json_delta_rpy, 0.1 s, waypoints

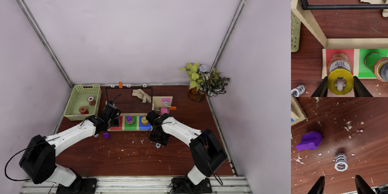R 219 -139 70, -1 2 -100, -37 -93 -1, 49. L 344 141 125, 61 0 -79, 0 -100 0, 39. Camera -112 -68 900, 63 0 -77, -1 -100 -1

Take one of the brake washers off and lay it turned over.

{"right": {"position": {"x": 0.1, "y": -0.3, "z": -0.9}, "rotation": {"roll": -0.2, "pitch": 0.3, "yaw": 0.2}, "grip": 0.54}, "left": {"position": {"x": -2.4, "y": 0.3, "z": 3.6}, "rotation": {"roll": -0.3, "pitch": 0.1, "yaw": -0.2}, "grip": 0.00}}
